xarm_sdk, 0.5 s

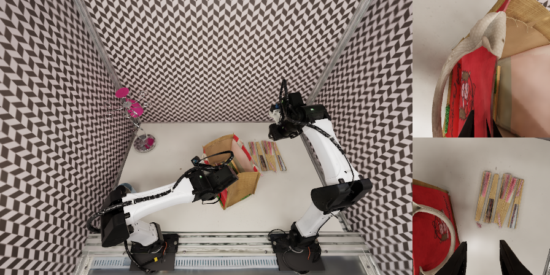R 379 -229 286, 41 10 -91, 24 -97 1, 37. L 236 45 193, 69 -10 -71, 42 -75 52, 12. Camera -114 70 872, 64 1 -77, 0 -100 -1
right.set_servo_cartesian([378.9, -229.3, 285.8, 179.7, -24.8, 14.1])
right.set_gripper_position(336)
left.set_servo_cartesian([236.1, 44.7, 193.1, 144.0, -28.4, 48.5])
left.set_gripper_position(109)

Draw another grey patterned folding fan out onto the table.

right.set_servo_cartesian([297.0, -81.9, 303.4, 184.6, -22.8, 23.1])
right.set_gripper_position(348)
left.set_servo_cartesian([235.9, 44.4, 192.9, 144.0, -28.4, 48.5])
left.set_gripper_position(0)
